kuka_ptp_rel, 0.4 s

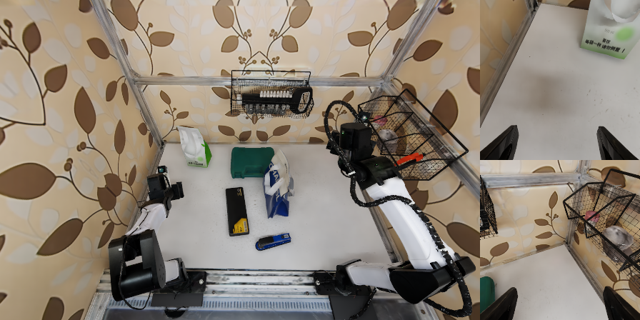R joints 17 76 88 -40 42 16, 377 -304 404, 83 -44 -34, -45 -89 6, 84. L joints 14 76 37 -3 3 2, 353 394 121, 73 15 -67, 20 -98 0, 80. Camera -117 71 888, 64 1 -77, 1 -100 -1

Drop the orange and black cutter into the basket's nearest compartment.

R: PTP_REL {A1 3.03, A2 1.04, A3 -6.09, A4 8.23, A5 -3.32, A6 -1.68}
R: GRIP(91.9)
L: GRIP(79.9)
